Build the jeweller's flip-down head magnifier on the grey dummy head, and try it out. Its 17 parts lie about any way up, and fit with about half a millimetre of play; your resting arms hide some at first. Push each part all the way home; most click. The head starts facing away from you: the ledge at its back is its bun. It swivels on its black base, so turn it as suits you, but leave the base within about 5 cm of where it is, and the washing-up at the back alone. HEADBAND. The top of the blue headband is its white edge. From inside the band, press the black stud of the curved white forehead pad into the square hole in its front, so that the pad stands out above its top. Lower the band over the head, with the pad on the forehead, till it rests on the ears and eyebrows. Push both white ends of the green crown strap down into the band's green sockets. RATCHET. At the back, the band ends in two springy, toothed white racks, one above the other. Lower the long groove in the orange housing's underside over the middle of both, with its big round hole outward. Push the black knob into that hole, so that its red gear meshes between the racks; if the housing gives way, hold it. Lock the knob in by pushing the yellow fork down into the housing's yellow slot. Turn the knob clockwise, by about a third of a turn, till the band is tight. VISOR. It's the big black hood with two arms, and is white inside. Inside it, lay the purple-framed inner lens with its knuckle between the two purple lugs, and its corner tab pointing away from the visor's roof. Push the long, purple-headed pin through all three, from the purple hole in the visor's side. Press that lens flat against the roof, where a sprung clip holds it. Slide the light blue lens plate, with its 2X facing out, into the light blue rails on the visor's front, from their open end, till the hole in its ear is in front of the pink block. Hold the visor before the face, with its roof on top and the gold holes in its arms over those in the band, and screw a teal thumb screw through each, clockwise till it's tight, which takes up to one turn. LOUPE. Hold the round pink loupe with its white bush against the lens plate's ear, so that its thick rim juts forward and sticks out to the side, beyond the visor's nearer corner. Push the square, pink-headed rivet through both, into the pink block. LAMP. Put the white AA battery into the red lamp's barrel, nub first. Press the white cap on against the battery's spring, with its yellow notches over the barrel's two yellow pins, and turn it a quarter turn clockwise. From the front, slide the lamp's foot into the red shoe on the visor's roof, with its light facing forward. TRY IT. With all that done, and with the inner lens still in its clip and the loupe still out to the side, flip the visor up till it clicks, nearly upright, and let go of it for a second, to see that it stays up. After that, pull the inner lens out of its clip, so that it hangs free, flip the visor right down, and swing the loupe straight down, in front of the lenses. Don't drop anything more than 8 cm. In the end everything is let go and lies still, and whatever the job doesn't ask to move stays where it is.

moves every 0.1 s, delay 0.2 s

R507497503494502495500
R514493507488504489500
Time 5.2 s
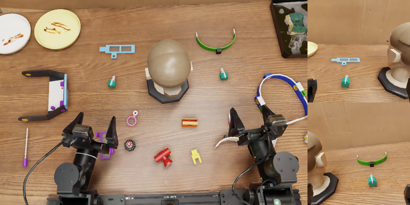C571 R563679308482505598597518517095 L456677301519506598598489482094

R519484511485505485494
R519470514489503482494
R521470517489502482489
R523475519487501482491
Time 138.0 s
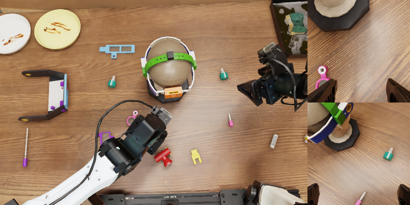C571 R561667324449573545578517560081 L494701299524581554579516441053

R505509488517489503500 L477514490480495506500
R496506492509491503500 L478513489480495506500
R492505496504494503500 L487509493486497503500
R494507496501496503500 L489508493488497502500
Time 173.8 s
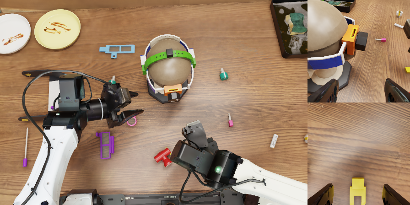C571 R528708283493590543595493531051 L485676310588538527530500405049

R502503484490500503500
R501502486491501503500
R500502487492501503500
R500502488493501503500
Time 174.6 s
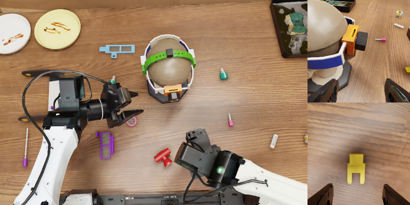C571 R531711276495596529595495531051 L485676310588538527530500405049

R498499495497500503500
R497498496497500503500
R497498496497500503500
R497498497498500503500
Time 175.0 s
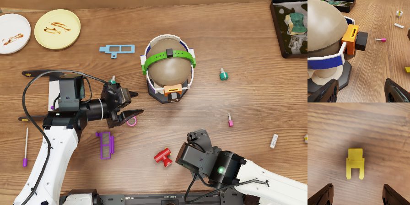C571 R532712275495596527595496531051 L485676310588538527530500405049

R497498497498500503500
R497498498
R498499499
hold
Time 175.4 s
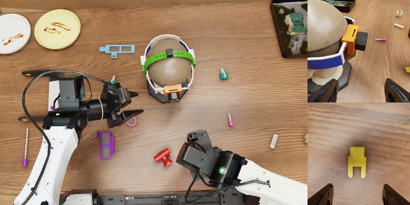C571 R531712274494596525595498531051 L485676310588538527530500405049

hold
hold
hold
R499508503
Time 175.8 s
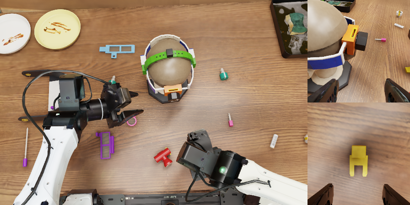C571 R531712274493597524595499531051 L485676310588538527530500405049

R498515505
R499520505
R502521503499500497500
R502519502499500497500
R502516501
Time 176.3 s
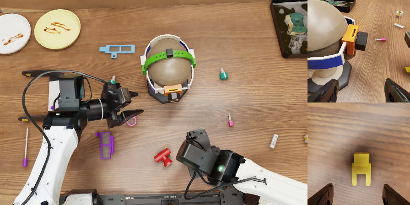C571 R530714276491596526596502529051 L485676310588538527530500405049

R502514501
R502513502
R502513502
R503514501
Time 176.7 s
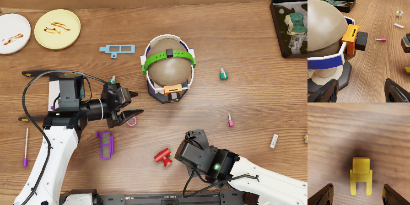C571 R529719277491596526596501528051 L485676310588538527530500405049

R503511500
R503508499499499497500
R502506499
R502505499
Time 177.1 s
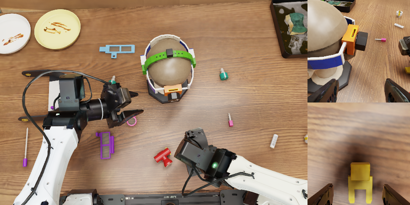C571 R530721277492596525596501528051 L485676310588538527530500405049

R501505499
R501504499
R501504499
R501502500
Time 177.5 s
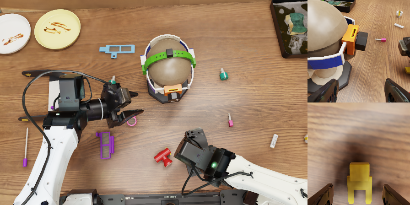C571 R530722277493597525596500528051 L485676310588538527530500405049

hold
hold
hold
R501500500501499500460
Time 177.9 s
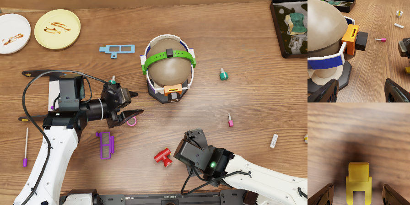C571 R530722277493597525596499529051 L485676310588538527530500405049

R500500500501500500460
R500500501501500500472
R501499501501500500476
R500499501501500500476
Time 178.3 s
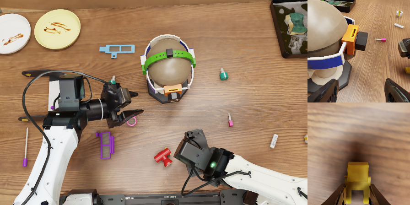C571 R530723277493597525596499529025 L485676310588538527530500405049

R500499501501500500476
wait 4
R498485504502499501490
R496470507504498502490
R492460510505497503490
R478453523512494508490 L504494505493499500500
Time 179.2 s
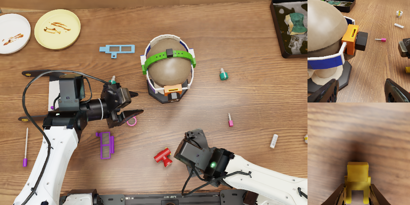C571 R532722276495597523595497530025 L485676310588538527530500405049

R475453530516491509490 L508488510487497500500
R481462527515491507490 L508484515488496500500
R483460529517490506490 L510480517487494501500
R482457531519489506490 L512481517483493502500
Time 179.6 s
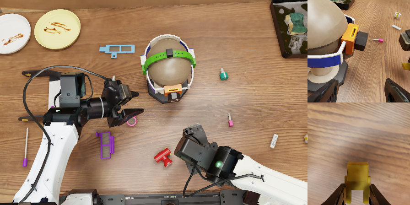C571 R528712280490595530593499536025 L485675311588540525531491405049

R484460528517491506490 L510484515485494502500
R486457529518491505490 L511483516485493502500
R487455530520491504490 L512482516483491502500
R488459526518493504490 L511484514486493502500
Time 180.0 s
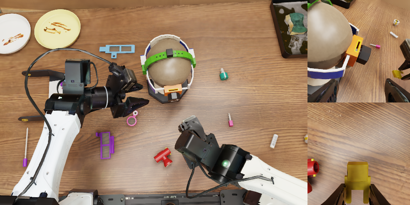C571 R524704287482589542589497545025 L489670314587544522535476409049

R490456526520493503490 L512483513485491503500
R491453529522493502490 L514482514482490503500
R492458524518495502490 L512484512487492503500
R495456525520495501490 L512483513486491503495
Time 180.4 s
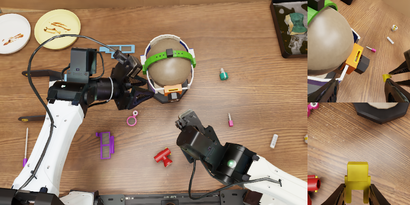C571 R521696294475581554585492552025 L493665317585548519540461417049

R496453527522494501490 L514483511483490504495
R498447529526495501490 L518479512481488504495
R501448528527495498490 L519477512480486505500
R505451526527497496490 L519478510479485505500
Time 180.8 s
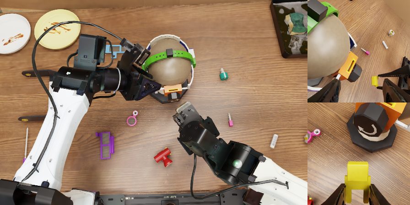C571 R518686302470568567582483555025 L497660320583553515547448429045

R509456524526499494490 L519479510479484505500
R513462521525501492490 L519481507480483505500
R517468518525502490490 L519481506480482506500
R520472516524504489490 L519481504480482506495
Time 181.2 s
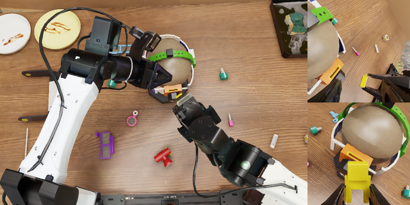C571 R517671310466546582580468551025 L504653321579560511556435448043

R522473514524505489490 L518482504481481506495
R525477511523507488490 L517483502482480507500
R527481509522509487490 L517484500482480507500
R531486505520511487490 L517485498483479507500
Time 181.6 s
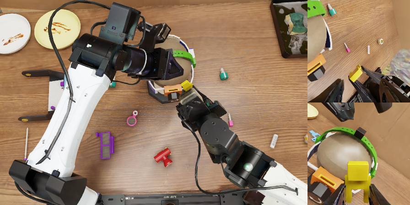C571 R521662316470523593579452538025 L510647320575566508566429473039

R531490502518512488490 L515488498485480506500
R525494500513509490490 L510492500489483505500
R516497500506506492490 L509499504493487504500
R509497500502504495490 L509505505496490504500
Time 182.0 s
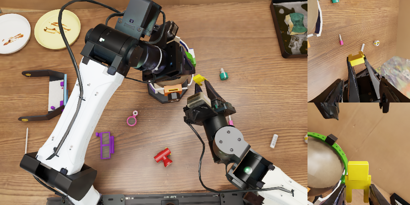C571 R528657318480503598577439518025 L516642318570572506572430498039

R506494500502502499490 L510508505498493504500
R505494500 L510507505499495503500
R504494499 L509507505500495503500
R503494499 L509508505500496503500
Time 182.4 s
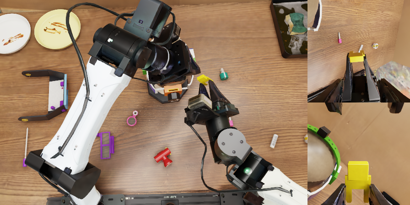C571 R531658318484502599574434513025 L519643317568573507573432508039

R502495499 L508509504499496503500
R502498500 L507511504499496503500
L505510504499497503500
L503510503500498503500
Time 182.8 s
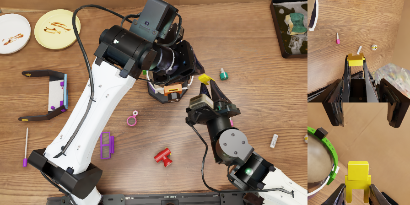C571 R531656318484500599574434512025 L521643318567573508573432510039

L502508503500498503500
L502508503500498503500
L502507503501499503500
L502507503501499503500
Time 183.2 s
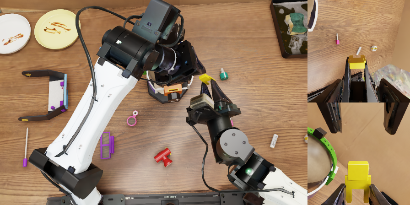C571 R532656318484500599574434512025 L522644318567574509573432512039

L501506503
L500505502
L500503502
hold
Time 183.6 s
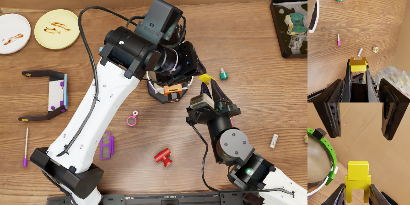C571 R532656318484500599574434512025 L522645318566575509574434512039

hold
hold
hold
hold
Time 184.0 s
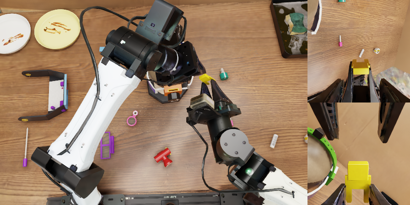C571 R532656318484500599574434512025 L522646319565576510575435512039

L504503500501499500500
L507507500
L507510499501498501500
L504507499502498501500
L502503498503497501500
L500500498503497500500
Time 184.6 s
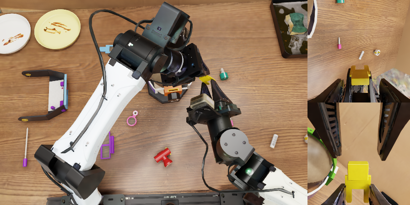C571 R532656318484500599574434512025 L526650320565576511575435512039

L500497497503498500500
L499493497504498499500
L498489496504498499500
L496488495503499499500
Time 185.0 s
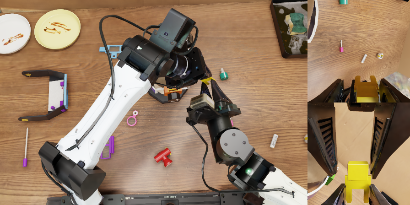C571 R532656318484500599575434512025 L528654320563577512576436513039

L495486495503499499500
L495486496503499498500
L495485496503499498500
L495485495503500498500
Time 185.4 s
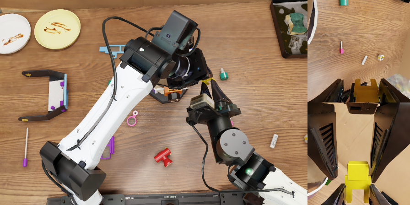C571 R532656318484500599575434512025 L528655321562577513576436513039

L496487496503500498500
L497492497
L499498499
L500503501
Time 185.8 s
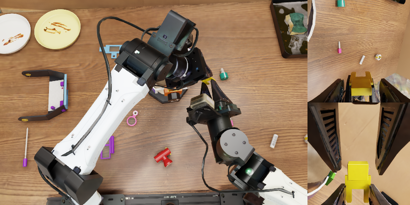C571 R532656318484500599575434512025 L527651319564576515575435512039

L500504501
L500503501
L500503501
L500502501
L500502501
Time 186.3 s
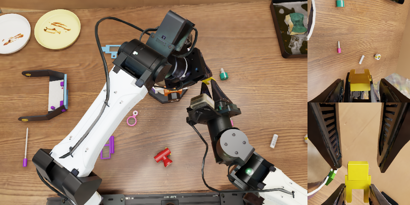C571 R532656318484500599575434512025 L527651319564575515575434511039

L500502501
L500502501
L500502501
L500502501
L500502501
L500502501
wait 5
L501503501
L502504501
L501504501
L501502501
hold
hold
hold
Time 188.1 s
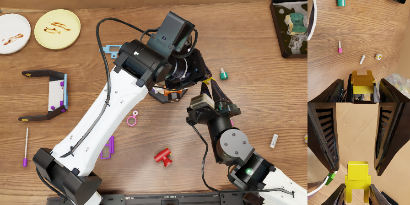C571 R532656318484500599575434512025 L527652319564576515575435512039

L501500501501500500462
L501500501500500500462
L500501500500500500482
L500501500500500500482
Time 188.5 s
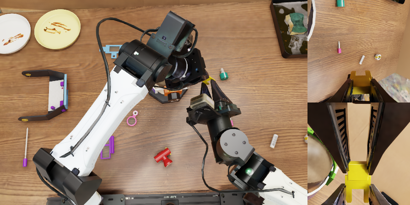C571 R531656318484500599575434512025 L527652319564575515575434511019

L500501500500500501482
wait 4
R500499500500500500516
R500499500500500500516
R500499500500500500514
L501496499
L501493499
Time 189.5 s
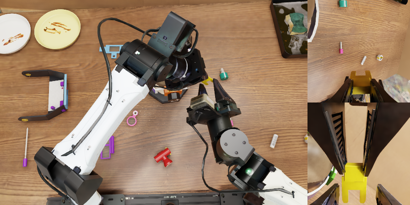C571 R532656318484500599575435512039 L527653320563577515576436512019

L501493499
R500499494 L501493499
R501499488 L501494499
R503499484 L501495499
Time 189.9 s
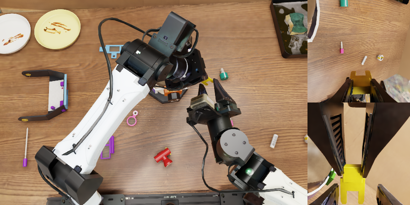C571 R532656318484500599575435512040 L527654320562577515576436513019

R503502484 L501495499
R503506487 L500495499
R503507489 L500497499
R503507490 L500498499
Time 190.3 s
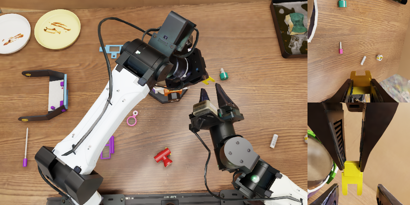C571 R532654314483499599575435512040 L527653320563576515575435512019

R503507491 L500498499
R503507491
R502507491
R502507494
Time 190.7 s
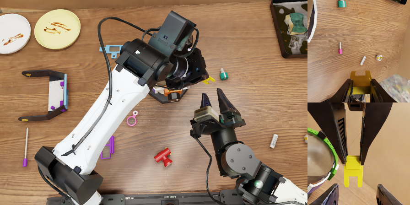C571 R533654310483499599575435512040 L527653320563576515575435512019

R501507497
R501508499
R499508499
R499507499
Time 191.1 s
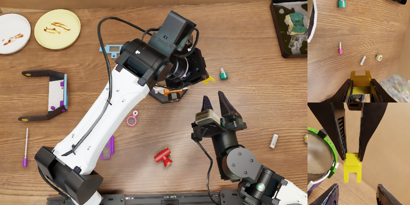C571 R533654309484498599575435511040 L527652320563576515575435512019

R499507499
R499506499
R499504500
R499503500
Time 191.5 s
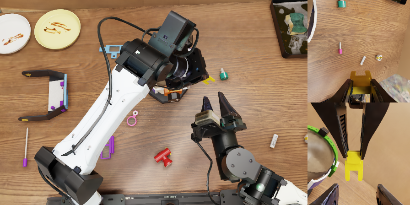C571 R533655309485499599575435511040 L527652320563576515575435512019

hold
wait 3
R513491496503505499500 L496506498500498506490
R525483492505509499500 L492511497501497512490
R527482492506510498500 L491513499502496513490
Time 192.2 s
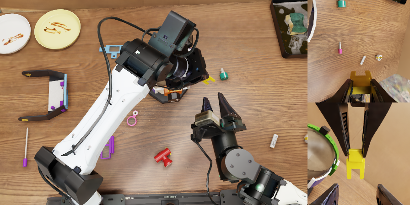C571 R534656308485499599575435511040 L528652320563576515575435512019

R532478494507513499500 L489515505504495515490
R536478495508514498500 L486518506504494517490
R539477496508515498500 L486519507504494519490
R540476493509515498500 L486520508504495520490
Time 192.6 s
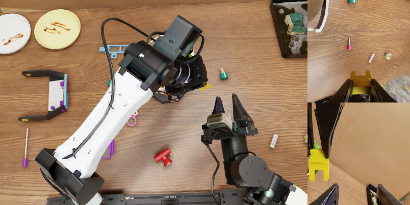C571 R541650306493493600577436501040 L526654316556582514581443513019

R541474490510514500500 L485522509504495520490
R539476488509513499500 L485524510504495521490
R531475486512508502508 L481524509505495524490
R522473484515502504508 L479522508506496526490
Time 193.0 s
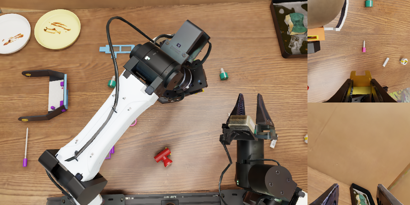C571 R554640303509481598579442481040 L522655313540590518590457513019

R502478488515494504508 L477519509508497528490
R485482492514487503500 L476516511509497529490
R466489498511482500505 L478521524509497525490
R454495501509478499500 L481526536508498520490
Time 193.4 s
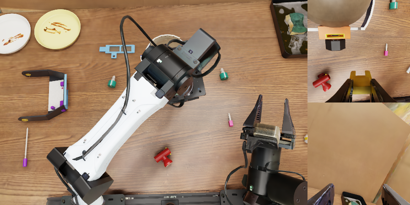C571 R561633298515467593585456471050 L516658311519596522597478513019

R458498503506481498500 L484526534505498515490
R458503503504483498500 L488521525503498511490
R457505504502484500500 L489516518502497509490
R452512506499483498500 L491514515502497507490
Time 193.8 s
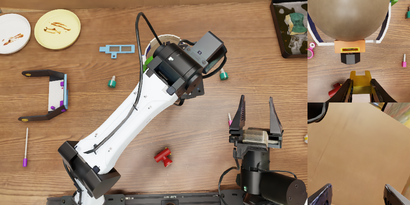C571 R551632299500461592589459482054 L513661315505596527599492511019

R464510504499487498500 L492514514501497506490
R469510503499490499506 L493515513501497506490
R468513504498491499506 L492515513500497506490
R461522508495491496500 L493514510500498506490
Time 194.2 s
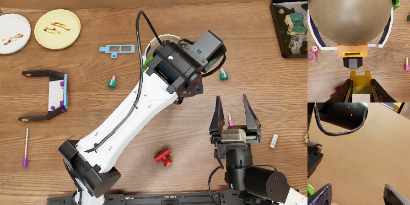C571 R539636301488463592590457495055 L512661317504596529599493511019

R471516505497493497500 L495512506499498505490
R475515505497494498500 L497507502
R475518505496495497500 L499504500
R470525507494496496500 L499502499
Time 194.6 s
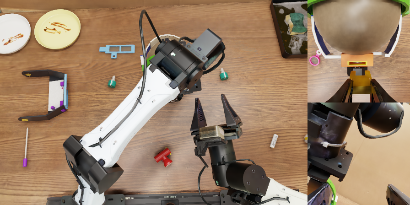C571 R529644303480470593588452503059 L511664320499596530599497512019

R477516505496497498500 L499502499
R482517506496500497500 L499502499
R484518507496502498500
R480527509494503495500
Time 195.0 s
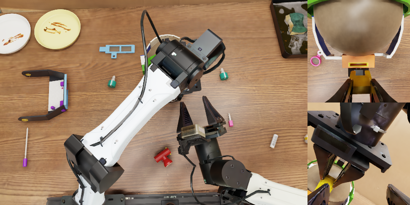C571 R520654305474478594583446510059 L511665320498596529599498513019

R485516507496502497500
R488514507496504498500
R488516507497505498500
R486524508496506496500
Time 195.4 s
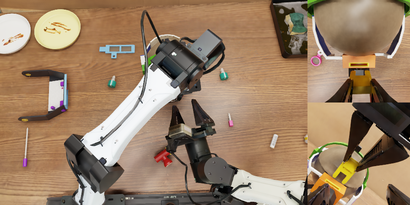C571 R516665307475488596578439513059 L510665320498596529599499513019

R489518507497505497500
R492513507498505498500
R494509506499505499500
R494510505499505499500
